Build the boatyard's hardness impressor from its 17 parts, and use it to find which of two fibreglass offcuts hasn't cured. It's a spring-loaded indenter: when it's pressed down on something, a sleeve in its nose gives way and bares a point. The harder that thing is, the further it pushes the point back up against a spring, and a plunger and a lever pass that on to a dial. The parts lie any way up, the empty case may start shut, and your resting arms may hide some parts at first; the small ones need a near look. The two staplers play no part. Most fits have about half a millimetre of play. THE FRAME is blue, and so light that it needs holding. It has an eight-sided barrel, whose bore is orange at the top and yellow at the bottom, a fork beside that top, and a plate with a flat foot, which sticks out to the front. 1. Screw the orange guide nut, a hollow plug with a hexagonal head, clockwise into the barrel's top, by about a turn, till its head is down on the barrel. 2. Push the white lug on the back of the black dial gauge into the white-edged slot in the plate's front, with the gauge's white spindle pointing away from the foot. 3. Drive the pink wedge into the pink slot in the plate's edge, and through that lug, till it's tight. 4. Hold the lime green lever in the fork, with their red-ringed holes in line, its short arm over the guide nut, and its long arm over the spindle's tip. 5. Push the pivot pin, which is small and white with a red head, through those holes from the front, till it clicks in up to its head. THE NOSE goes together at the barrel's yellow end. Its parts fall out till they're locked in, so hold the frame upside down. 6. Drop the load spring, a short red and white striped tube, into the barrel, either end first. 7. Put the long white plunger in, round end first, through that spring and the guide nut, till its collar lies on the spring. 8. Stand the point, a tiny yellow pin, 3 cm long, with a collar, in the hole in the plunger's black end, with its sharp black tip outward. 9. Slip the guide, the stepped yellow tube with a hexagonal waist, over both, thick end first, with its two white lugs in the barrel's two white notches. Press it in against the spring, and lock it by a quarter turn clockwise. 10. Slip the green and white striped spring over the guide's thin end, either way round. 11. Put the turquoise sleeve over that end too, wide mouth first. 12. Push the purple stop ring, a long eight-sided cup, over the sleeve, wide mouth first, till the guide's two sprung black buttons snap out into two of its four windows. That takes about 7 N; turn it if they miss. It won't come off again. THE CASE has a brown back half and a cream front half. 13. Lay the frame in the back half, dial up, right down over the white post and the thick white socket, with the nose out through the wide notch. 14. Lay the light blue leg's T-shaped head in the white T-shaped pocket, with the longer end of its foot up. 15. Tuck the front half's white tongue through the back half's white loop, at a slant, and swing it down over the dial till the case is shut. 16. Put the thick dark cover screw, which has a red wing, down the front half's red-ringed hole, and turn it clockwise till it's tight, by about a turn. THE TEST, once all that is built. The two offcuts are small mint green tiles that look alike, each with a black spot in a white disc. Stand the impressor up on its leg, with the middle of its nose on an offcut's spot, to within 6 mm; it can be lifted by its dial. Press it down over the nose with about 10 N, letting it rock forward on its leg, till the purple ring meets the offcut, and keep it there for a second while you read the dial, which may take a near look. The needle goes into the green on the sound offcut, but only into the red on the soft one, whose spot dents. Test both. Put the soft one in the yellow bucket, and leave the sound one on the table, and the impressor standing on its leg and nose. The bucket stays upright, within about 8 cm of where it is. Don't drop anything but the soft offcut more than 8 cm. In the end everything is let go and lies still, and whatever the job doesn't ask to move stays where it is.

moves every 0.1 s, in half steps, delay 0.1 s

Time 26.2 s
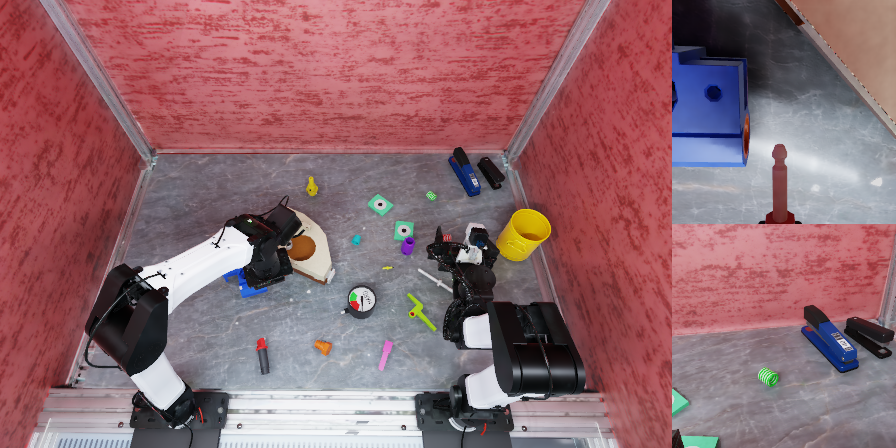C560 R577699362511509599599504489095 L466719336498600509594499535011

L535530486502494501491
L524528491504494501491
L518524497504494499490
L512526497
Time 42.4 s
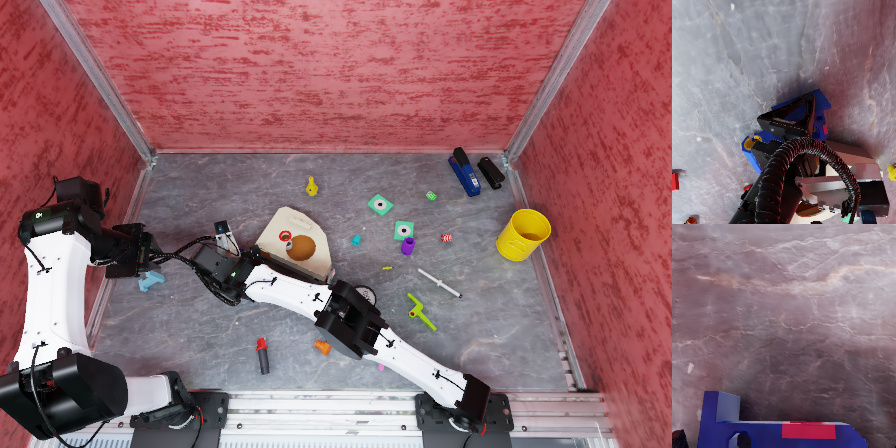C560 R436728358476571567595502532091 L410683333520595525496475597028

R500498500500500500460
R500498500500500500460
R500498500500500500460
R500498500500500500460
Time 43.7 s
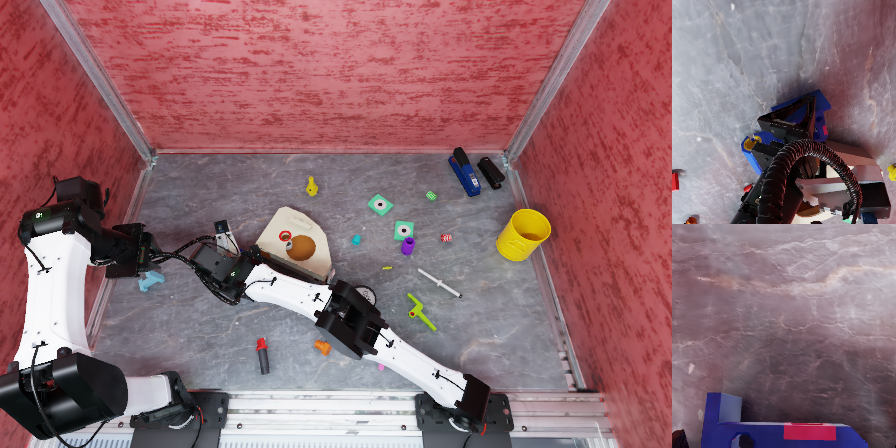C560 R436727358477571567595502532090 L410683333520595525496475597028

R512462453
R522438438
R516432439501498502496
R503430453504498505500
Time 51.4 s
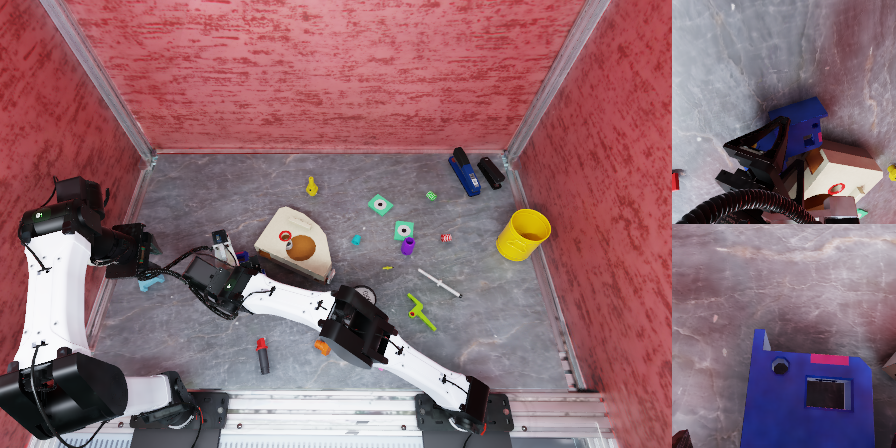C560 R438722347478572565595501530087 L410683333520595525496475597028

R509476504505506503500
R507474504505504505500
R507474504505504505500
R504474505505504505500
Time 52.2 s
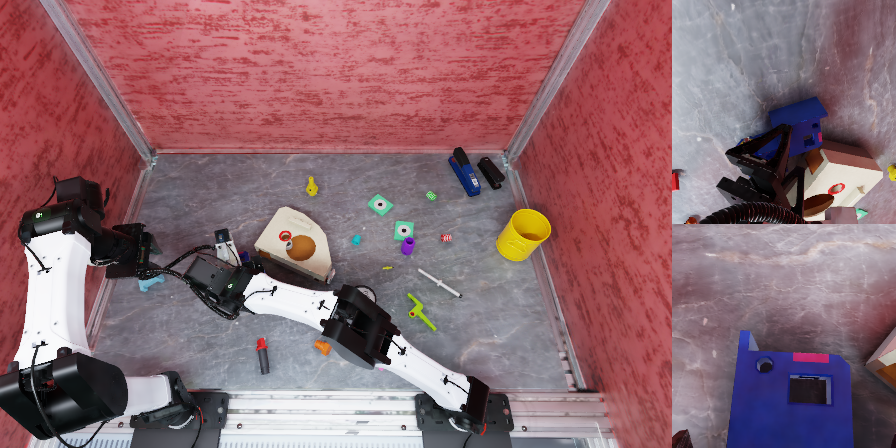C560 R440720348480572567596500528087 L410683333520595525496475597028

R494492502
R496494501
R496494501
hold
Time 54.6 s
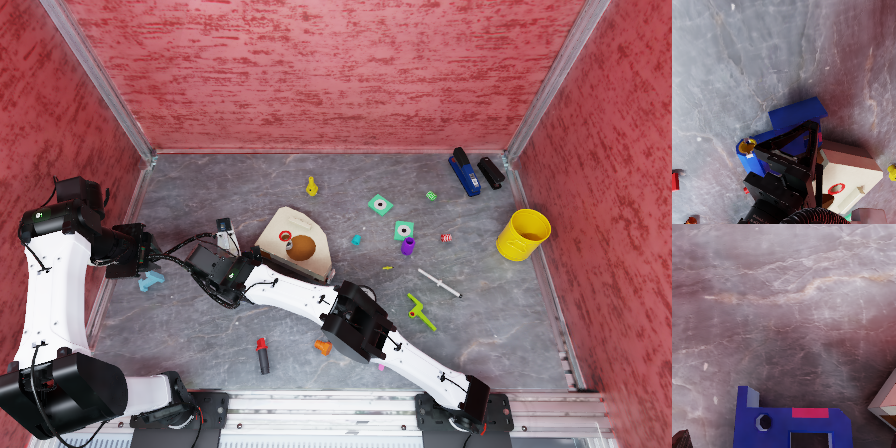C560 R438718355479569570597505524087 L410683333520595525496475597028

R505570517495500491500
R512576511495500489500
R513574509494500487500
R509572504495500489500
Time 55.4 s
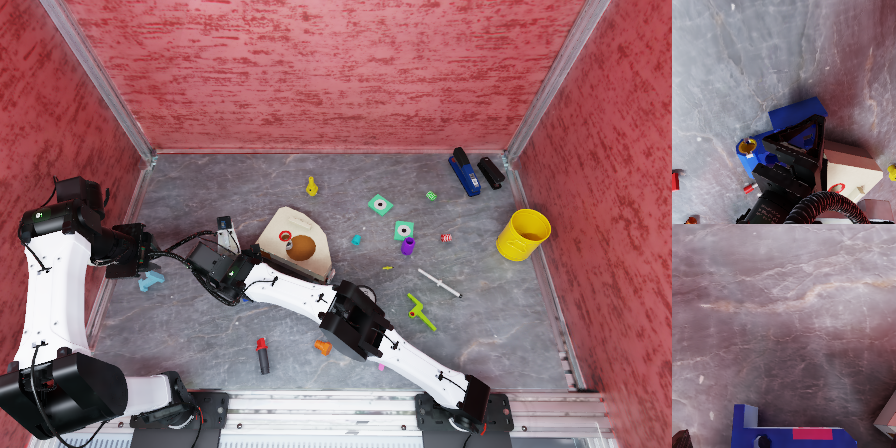C560 R438721357479569570597505523087 L410683333520595525496475597028

R509538502496500493500
R504518501
hold
hold
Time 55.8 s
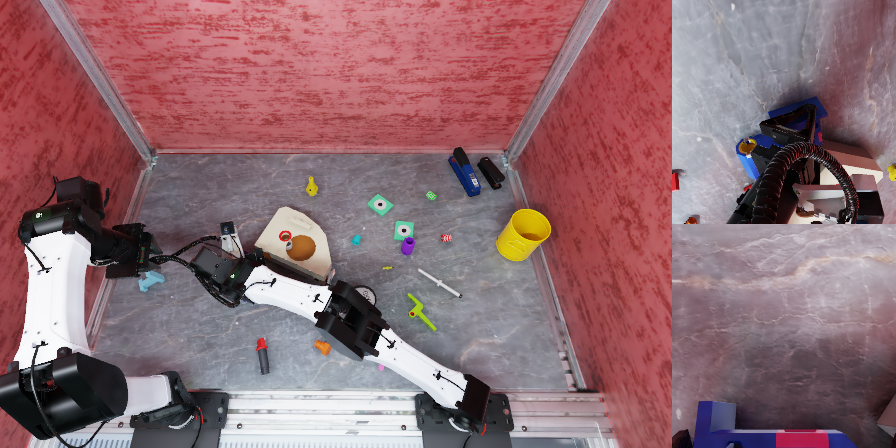C560 R439728357482570569597502523087 L410683333520595525496475597028

hold
hold
R499498498498498501460
R499498498500498500460
R501498498500500500460
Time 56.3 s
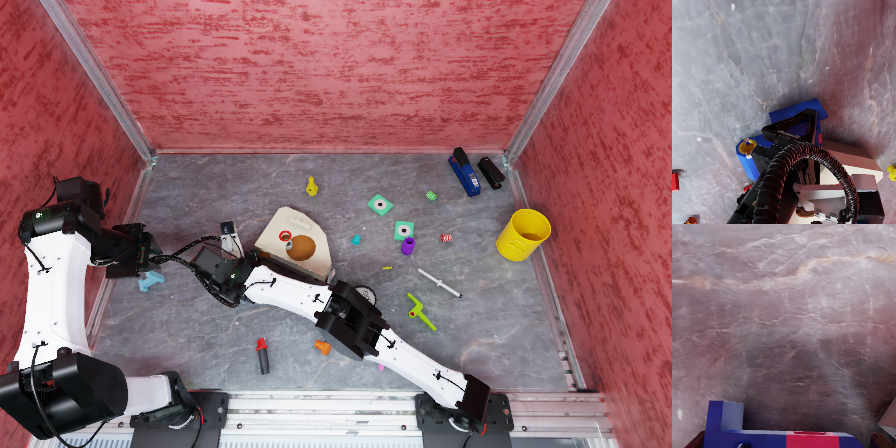C560 R439727357482571569597502523065 L410683333520595525496475597028

R501500498500500500460
R501500498500500500460
R501500498500500500460
hold
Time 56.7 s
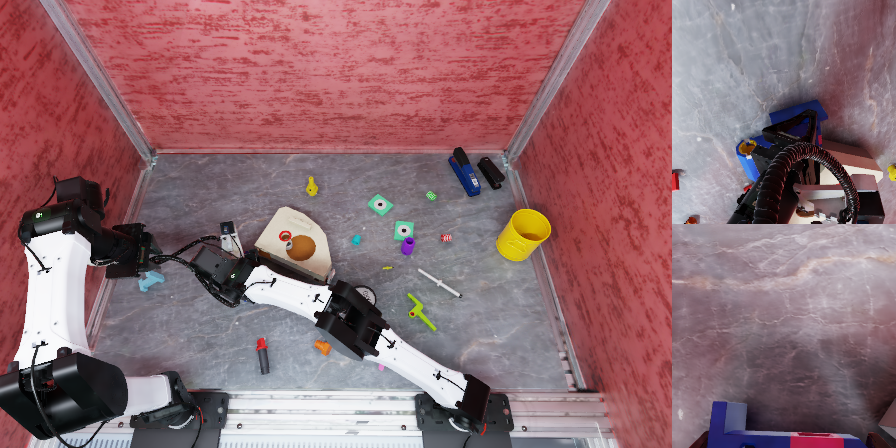C560 R439727357482570569597502523064 L410683333520595525496475597028

hold
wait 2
R502484499 L510498499500504500505
R502466499 L520498496502510501505
R515450502493506504490 L526498495503514503500
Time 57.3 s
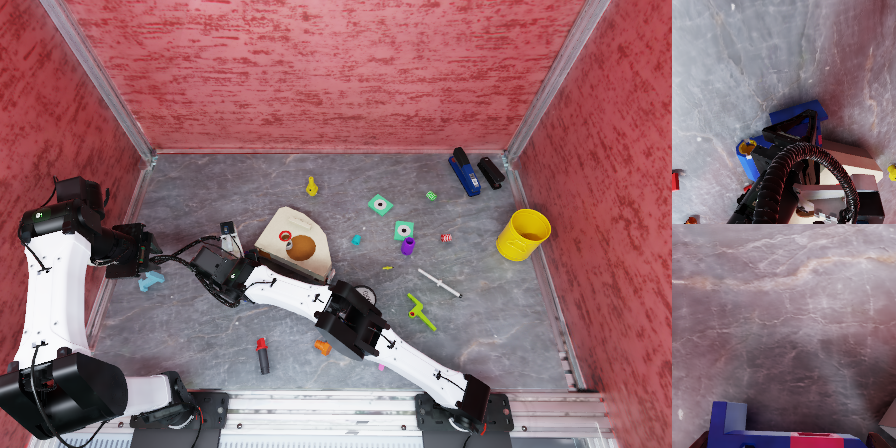C560 R439727357482570569597502523064 L410684333520595525496475597031

R526434505486510508490 L529496492503516503500
R538430502476518517490 L527492492507516504500
R549428498467522522490 L527488492509516504500
R555424490463528525490 L527490492507518504505
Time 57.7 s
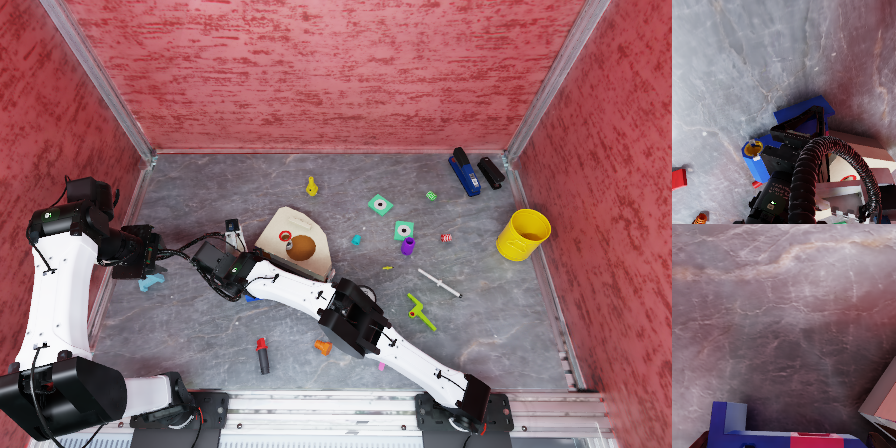C560 R443727357485577562598504519064 L414684332521595523502476597033

R551422483462530527490 L527490494507518504505
R549422476464532527490 L525492493507518504500
R549428469463532525490 L524492491508518506500
R553432466461534524490 L524490491510518505500
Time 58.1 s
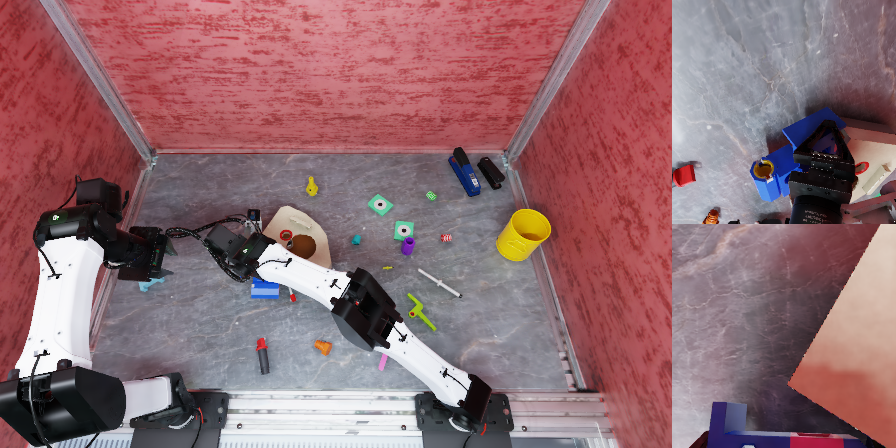C560 R452723356486586549599514503064 L418684331522595523509474596037

R550432465461534524490 L525490493510518505500
R550428463463536523490 L523492493510516505505
R551428459462536521490 L523492493510516505505
R550426457462538521490 L523492493510518505500
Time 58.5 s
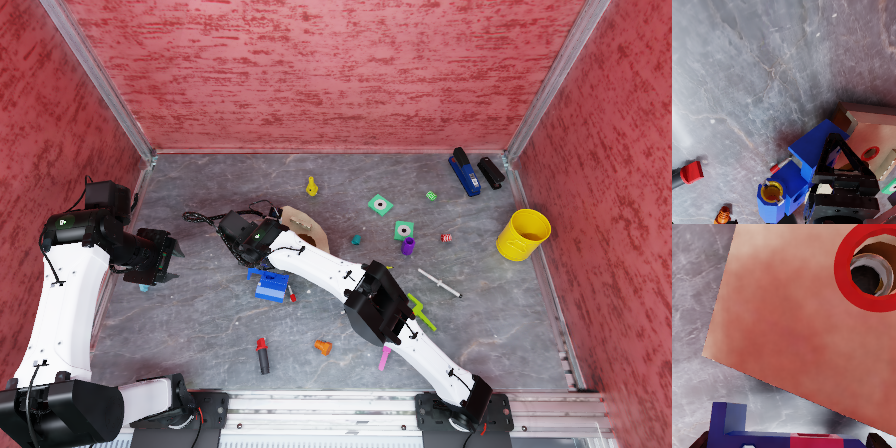C560 R460719352487594533597519484064 L422683329523594524516472595040

R549428455462538519490 L524490495510518505500
R546434456464540519490 L524492495510518505500
R542438459464540519490 L524492495510516505500
R530448466464540521490 L523492493509516504505
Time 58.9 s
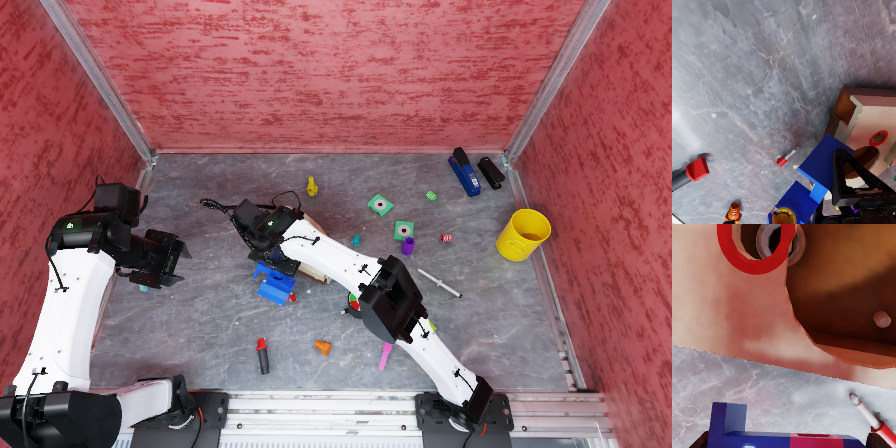C560 R468715347486597518591520463064 L426683328524594524524471593041

R520454476465540523490 L524490495509516504505
R509462487467540524490 L524492495509518504500
R502468493467540524490 L523492493510518505500
R496472499467540524490 L523492493512518505500
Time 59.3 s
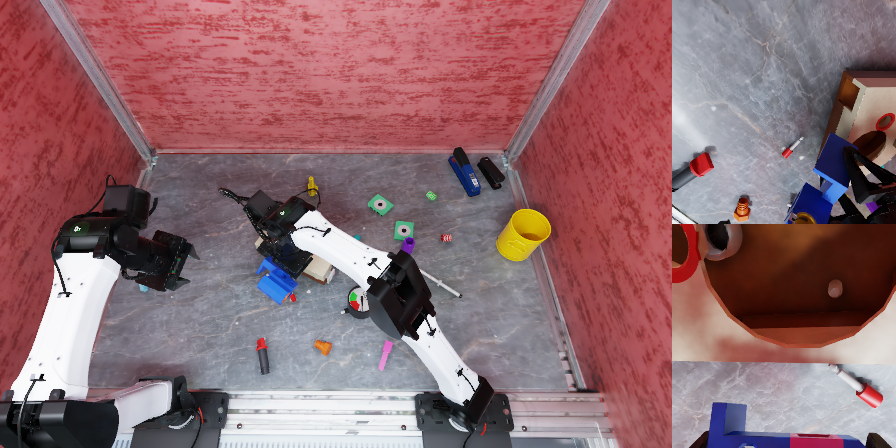C560 R471714345480598505580519443064 L430682327525594524531469590045

R490478503465540524490 L523492493512516505500
R487482499465540523490 L522492496511516503506
R486490496462540519490 L522492496511516503506
R485500463459534508490 L522492496509518504500
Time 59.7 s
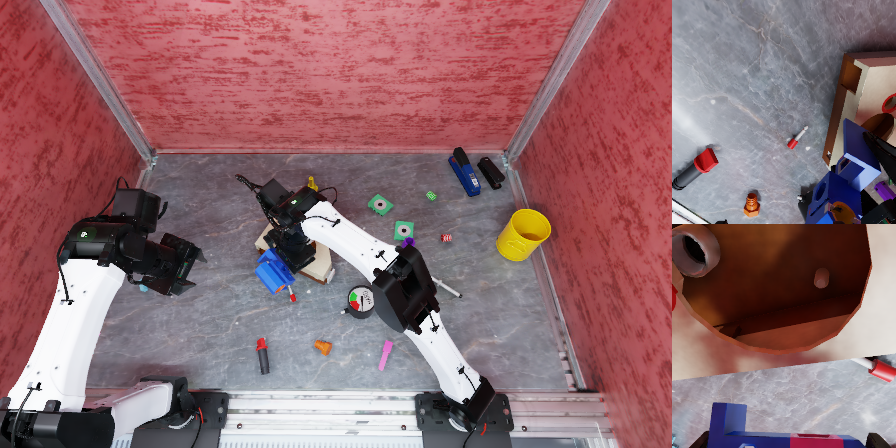C560 R472713347471596496565516426064 L433682326526594524537467587049

R486504435456528498490 L524490495511518503500
R493498410459520487490 L522490496511516503500
R501490396463512479490 L520490496511514503500
R505486393468506476490 L515492496509512504500
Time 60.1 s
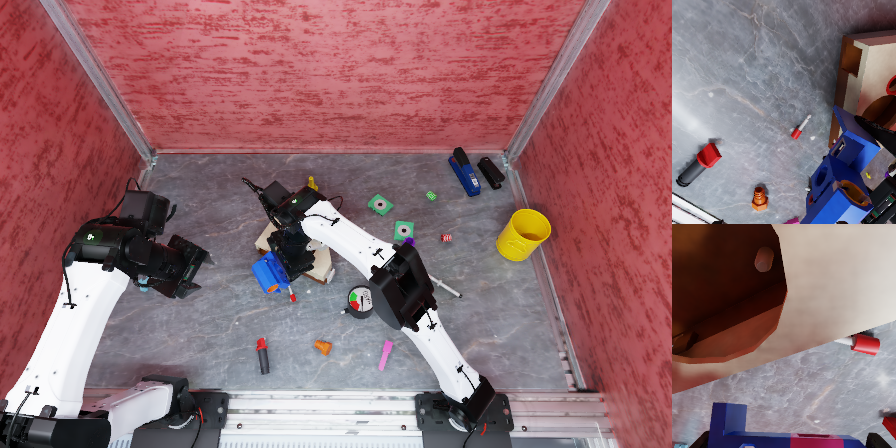C560 R472715341471594484554502416064 L437682324527593524544466583050

R504486420476504482490 L518492497509514504500
R507486452485504490490 L520492496511516503500
R505488476490506495490 L538490489515526502505
R504490484493506496490 L555488482518536503505
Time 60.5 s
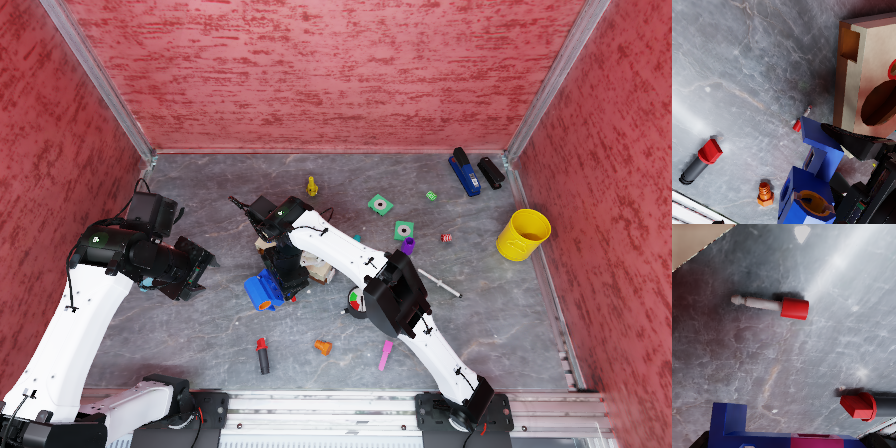C560 R471715331478595476554491416064 L440682323528593524549465580051

R504490486493504496490 L544488487515528502500
R504490486493502498490 L541488490517526501500
R503490489494502500490 L538490493517524501500
R500492492 L541488490517526501500
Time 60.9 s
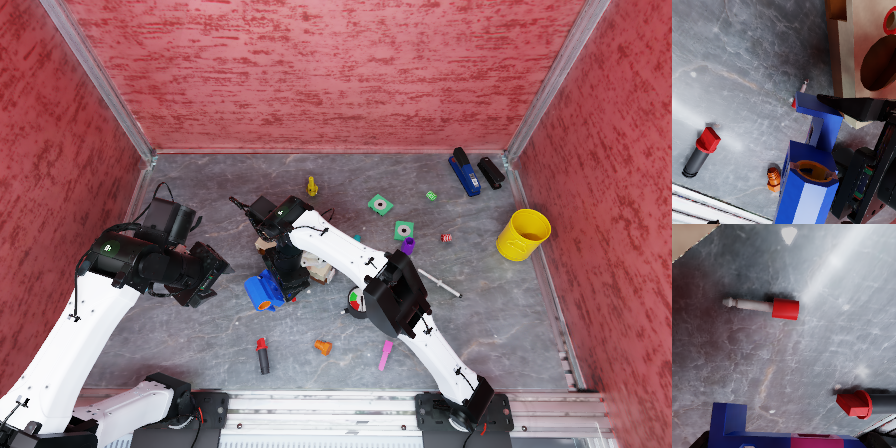C560 R472714330479594474552489416064 L447681320531592523561462570054

R498492494 L532488495515520500500
R497494497 L523494502513514501500
R498494501 L520500505513512501500
L521502502512512499500
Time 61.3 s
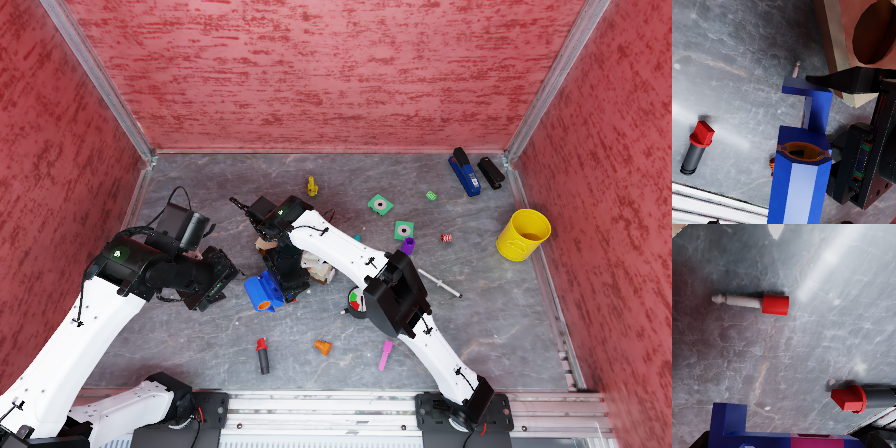C560 R472714329479594473552487415064 L453681319533592523567460562054

L520500505512512499500
L520498505512510499500
L521496507512510499500
L520498505512510499500
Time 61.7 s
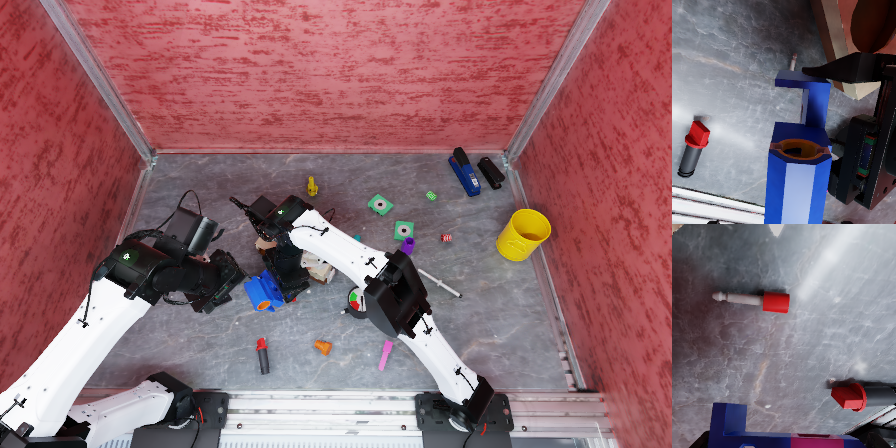C560 R472713329479594473552487415064 L455683318534591523570460558054

L516496506510508499500
L510496505510506499500
L506492507510504497500
L504492507508502498500
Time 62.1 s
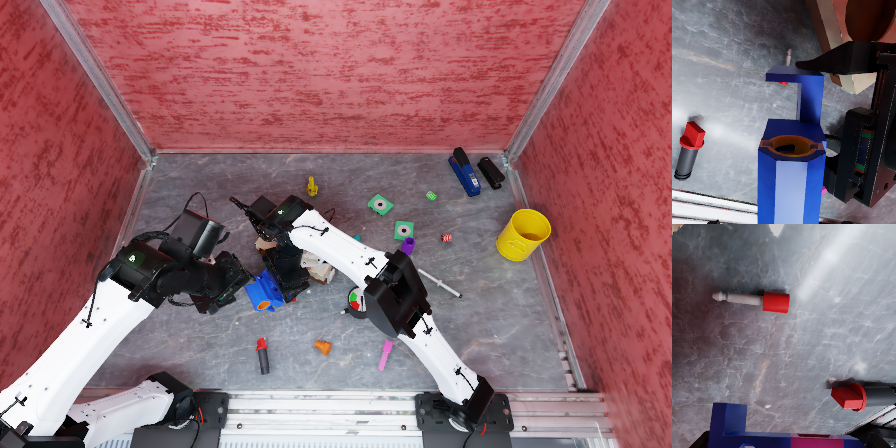C560 R472713329479594473552487415064 L457684318534591523572459556054

L504492505508502498500
L505490505508502498500
L504492505508502498500
L503494503
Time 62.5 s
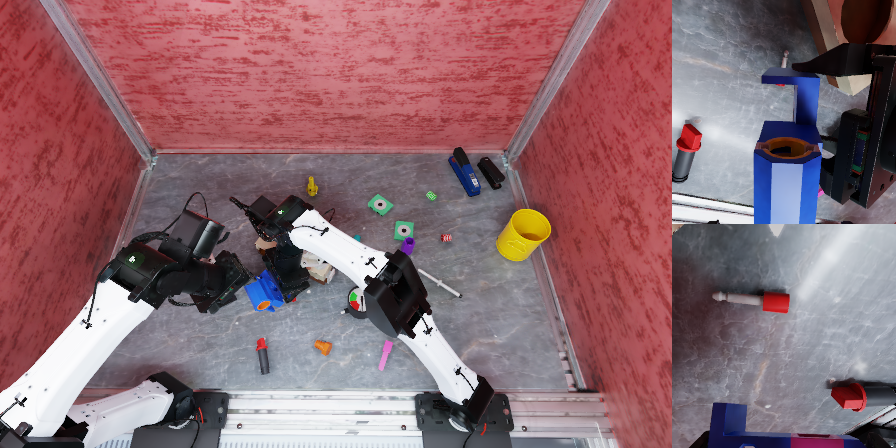C560 R472713329479594473552487415064 L457683318535590525572457555054

hold
hold
hold
hold
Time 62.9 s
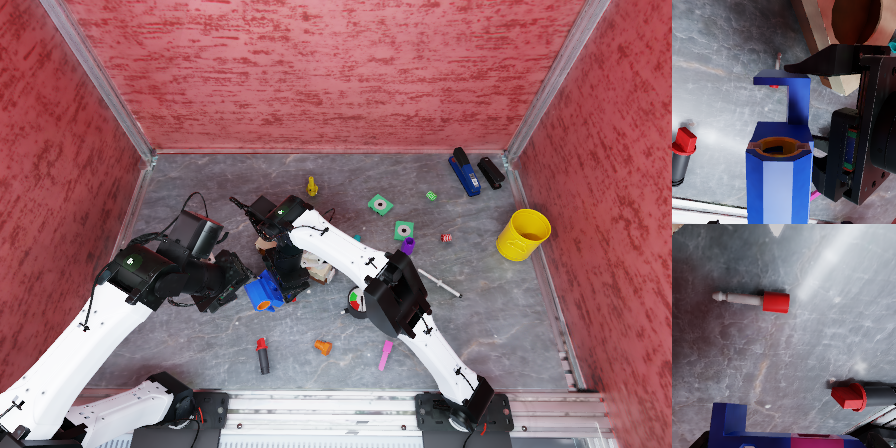C560 R472713329479594473552487415064 L458683319535590526572456554054

L505518505
L510530507502502499500
L513532509
L514526513
L513516517505498496500
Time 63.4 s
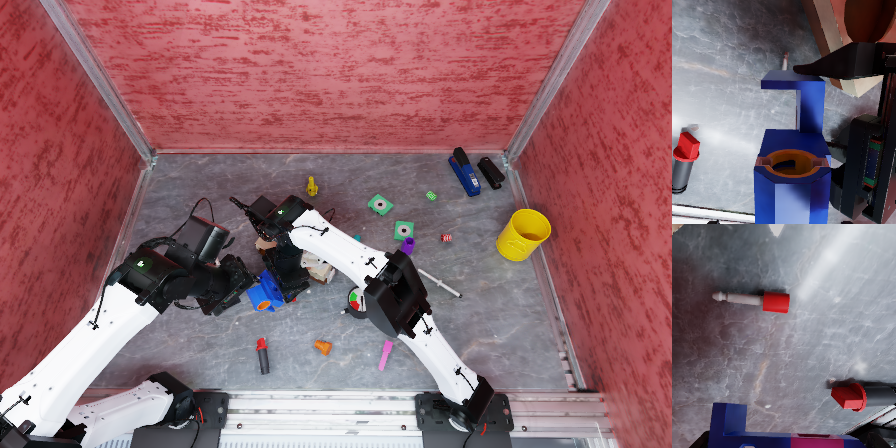C560 R472713329479594473552487415064 L459688319535590525573457553054

L513516515
L510516514
L510512512
L509512510
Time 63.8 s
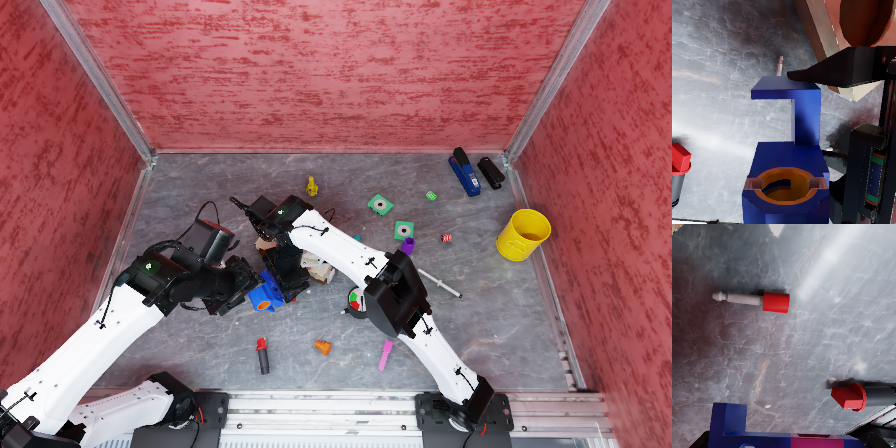C560 R472713329479594473552487415064 L460690320536589527573455551054

L509514510
L509518510
L507514509
L504510507
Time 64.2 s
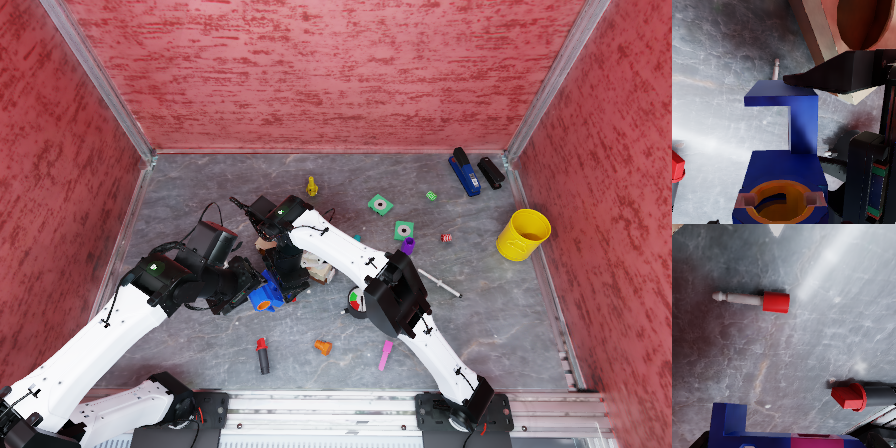C560 R472713329479594473552487415064 L461692321536589527573455551054

L504506505
L503504503
L501506502
L501506502
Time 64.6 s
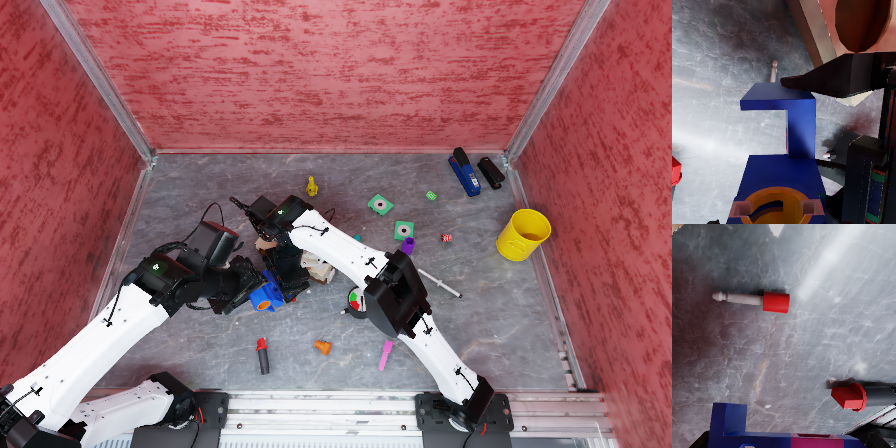C560 R472713329479594473552487415064 L461692322536589528573454551054

L501504502
hold
hold
hold
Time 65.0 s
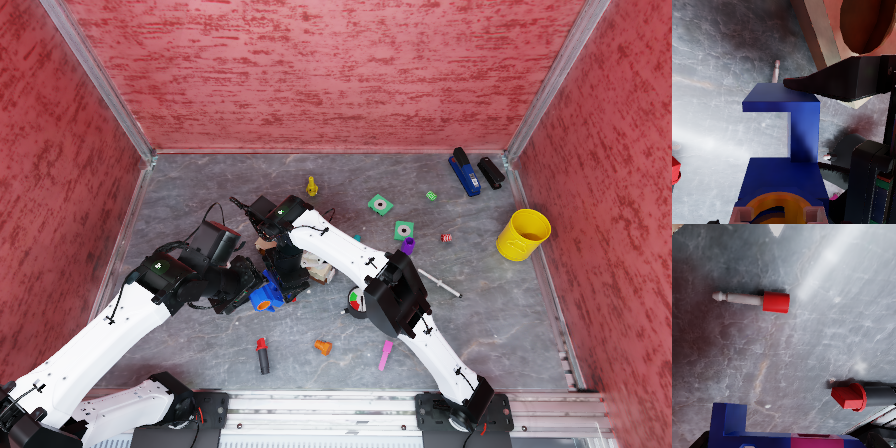C560 R472713329479594473552487415064 L462693322536589527572455553054

hold
L500500500500500500460
L500500500500502500460
L500498500500502500464
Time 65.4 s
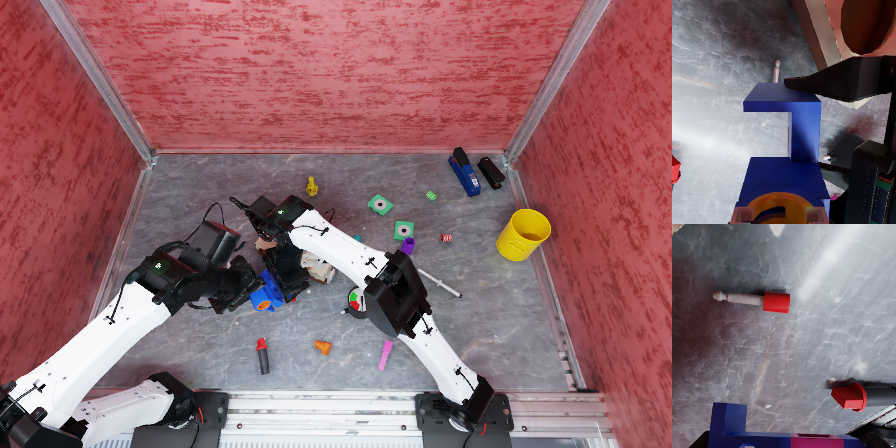C560 R472713329479594473552487415064 L462693322536589527572455553037

L500498500500502500465
L502498499500502500465
L502498499500502500465
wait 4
R500500500500500500523
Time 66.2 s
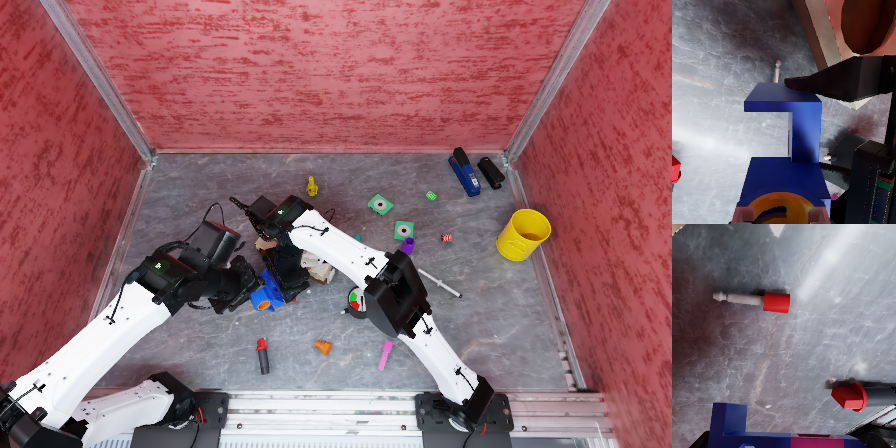C560 R472713329479594473552487415064 L462693322536589527572455553036

R502500499500500500523
R506486507500500500521
R514472513 L501492502
R528442511504502507500 L501490504
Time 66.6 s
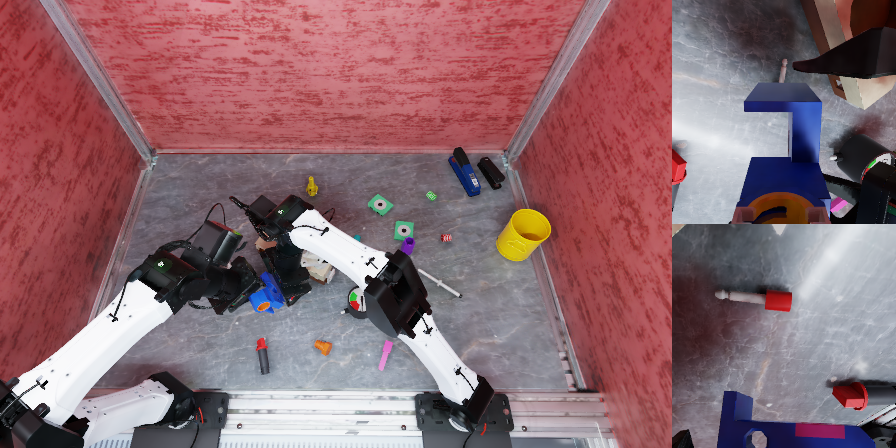C560 R471712330478594473552488415086 L461694321535590525573457553036

R548428507508502514500 L501492504
R571426486514498519500 L503490503
R574422477522494525500 L503492503
R566448462523484523500 L503492503
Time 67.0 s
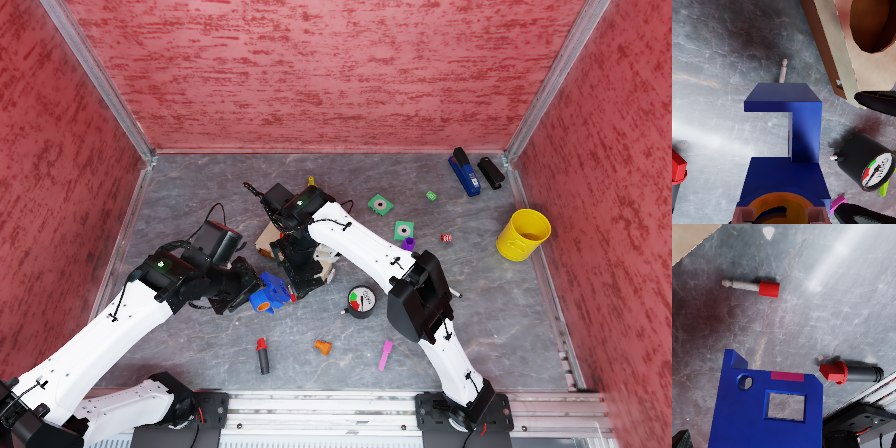C560 R480701329471593478551495414086 L461694321535590525573457553036

R552476458524478518500 L501492504
R546506456520474511500 L501494504
R547526453518470503500 L501496504
R551530452519466501500 L503498503
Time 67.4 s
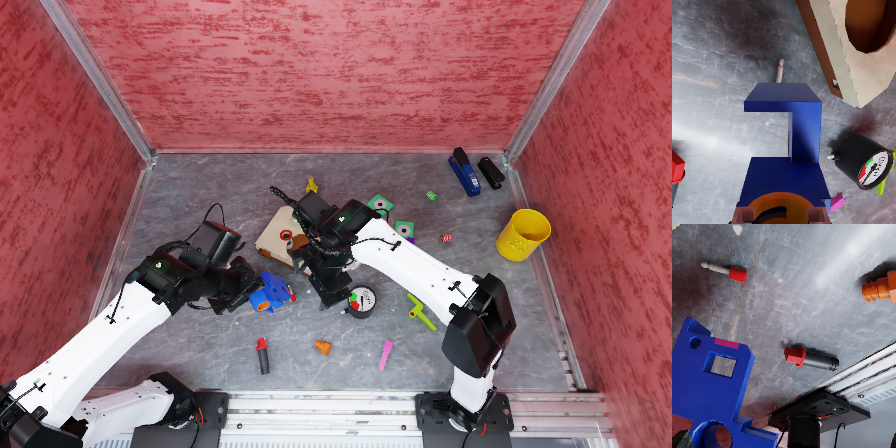C560 R491693320464592484558508419086 L461693321535590526573456552036

R548528451518466499500
R550532448520464496494
R552536450519462495494
R551540454517464493500
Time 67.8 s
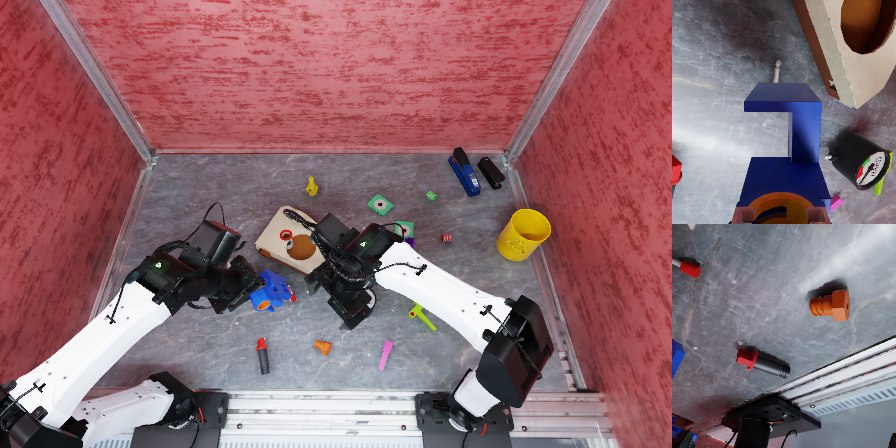C560 R500696310466593484570514430083 L462693322536589527573455552036

R554544455519460493500
R554548457521456494500
R541542470519464495500
R528538482520464496495
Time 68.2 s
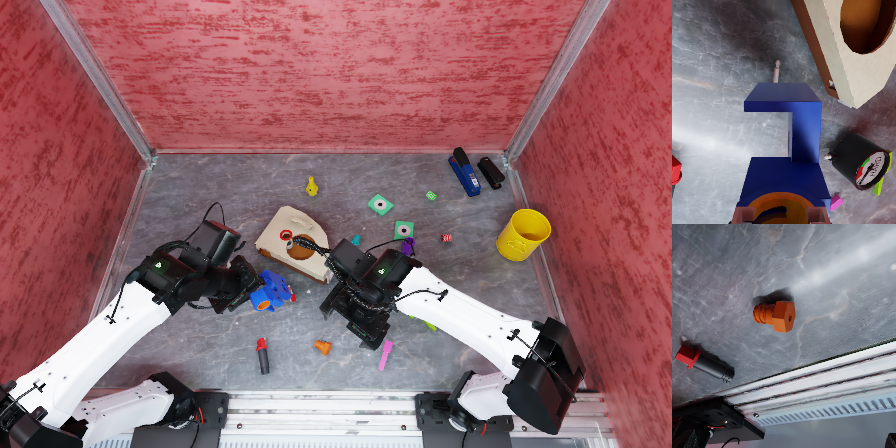C560 R509701301470594485582517445081 L462693322536589527573455552036

R518536491525460499495
R513540494527454501494
R508536498530452502500
R498530507533452505500
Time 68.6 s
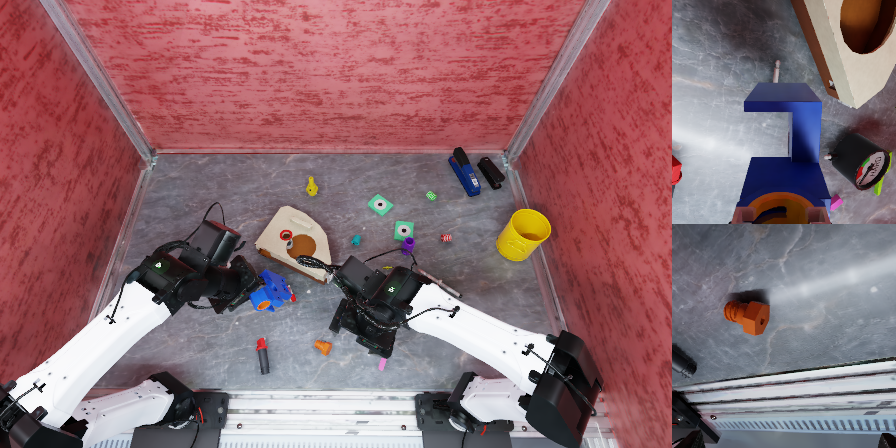C560 R512705297471595489590523464074 L462693322536589527573455552036

R493530510533452505500
R491528511533450505495
R489528512533450505495
R490528509535450505495
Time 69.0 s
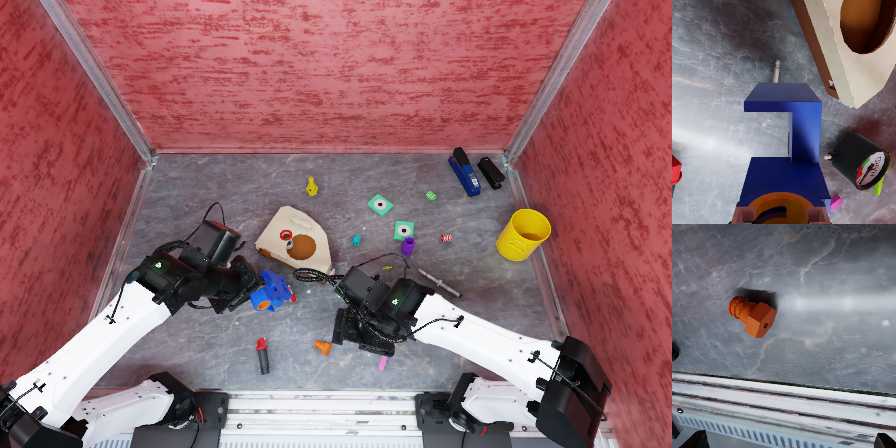C560 R512707297469595495595530488070 L462693322536589527573455552036

R490526509535452505500
R490524509537452506500
R487522512537452506500
R487522512537452504495
